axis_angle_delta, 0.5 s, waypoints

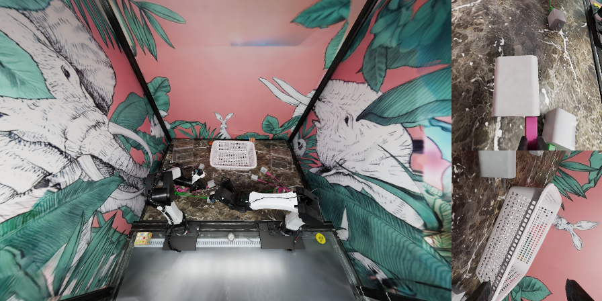R 222 51 178, 85 20 -49, 38 40 83, 62. L 234 195 82, -2 -87 -50, -90 -20 39, 8. Camera -119 63 900, 63 -1 -77, 0 -100 2

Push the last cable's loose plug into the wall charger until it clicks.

right position: 0.2 -3.5 1.2; rotation: -0.87 -0.34 -0.37 3.0; gripper: 6.2
left position: 1.2 -0.6 -2.6; rotation: 0.76 -0.65 0.06 22.3; gripper: 0.0
